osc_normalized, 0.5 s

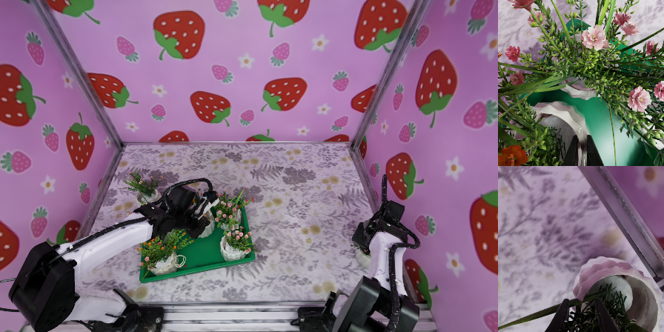R 216 -446 90, 33 -23 -92, -57 -82 0, 25. L 275 90 110, 36 -42 -83, -74 -68 2, 9. Camera -122 -57 887, 64 0 -77, 0 -100 0

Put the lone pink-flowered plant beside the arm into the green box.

[-0.003, 0.002, -0.007, 0.000, 0.000, 0.000, 0.44, 0.031, -0.019, -0.103, 0.003, 0.004, 0.007, 1.00]
